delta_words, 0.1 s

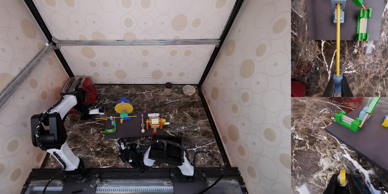R -157 873 291, -62 50 61, 70 0 72, 15. L -349 777 452, 25 97 2, 8 0 -100, 12. Camera 885, 0 77 64, 100 0 0

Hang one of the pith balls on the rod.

R tipaway 0 close 12 L right 0 tipaway 0 close 12
